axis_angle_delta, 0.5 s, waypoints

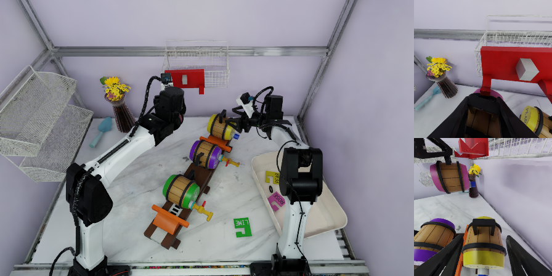R 544 -167 216, 46 85 -25, 88 -47 -1, 68. L 534 78 332, 95 16 -26, 16 -99 -1, 46. Camera -126 -55 884, 64 -1 -77, -2 -100 0

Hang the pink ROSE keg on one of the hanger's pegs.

right position: 0.0 0.0 0.0; gripper: 6.8
left position: 1.7 -0.2 0.2; rotation: 0.43 -0.90 -0.12 2.1; gripper: 0.0
